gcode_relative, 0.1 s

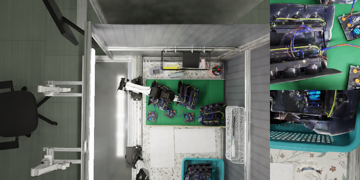R 358 -466 248, 48 5 -88, 5 -100 -4, 41. L 297 228 278, 67 -17 -72, -26 -97 0, 24. Camera 19 247 1993, -2 3 -100, 100 0 -2

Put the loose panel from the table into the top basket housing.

M2
